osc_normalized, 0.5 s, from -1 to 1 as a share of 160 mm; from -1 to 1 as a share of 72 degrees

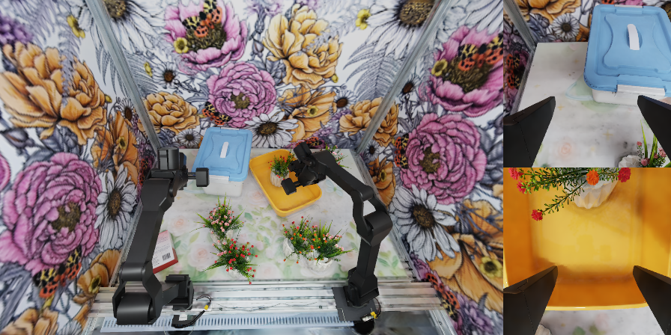R 400 -147 123, 23 7 -97, 40 -92 3, 80. L 350 302 277, 75 0 -66, 0 -100 0, 86. Camera -141 89 882, 65 -3 -76, -2 -100 2

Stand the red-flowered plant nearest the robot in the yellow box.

[-0.070, -0.018, -0.091, 0.001, 0.018, 0.000, -0.87, 0.000, 0.000, 0.000, 0.000, 0.000, 0.000, -1.00]
